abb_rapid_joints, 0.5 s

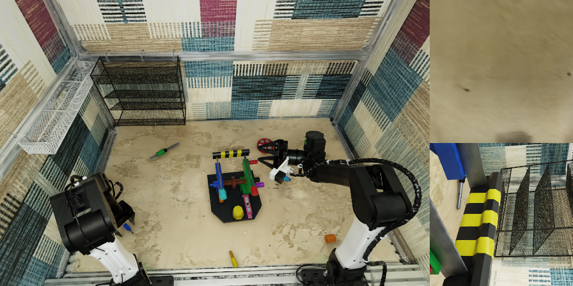R joints 6 101 50 32 -68 -104, 390 -115 179, 28 95 -12, 11 10 99, 59. L joints 28 98 53 -58 5 -21, 198 392 17, -17 -18 -97, 76 -65 -1, 51. Camera -147 70 872, 65 -2 -76, -4 -100 -1
T_ROB_R: MoveAbsJ [5.9,101.4,50.4,32.2,-67.7,-103.7], vmax, fine, tool0;
T_ROB_R: g_MoveTo 58.5;
T_ROB_L: MoveAbsJ [27.8,97.7,53.0,-58.5,5.2,-20.5], vmax, fine, tool0;
T_ROB_L: g_MoveTo 51.0;

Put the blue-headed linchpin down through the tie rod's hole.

T_ROB_R: g_MoveTo 59.4;
T_ROB_L: MoveAbsJ [27.6,97.9,52.9,-58.3,5.6,-20.2], vmax, fine, tool0;
T_ROB_L: g_MoveTo 11.1;
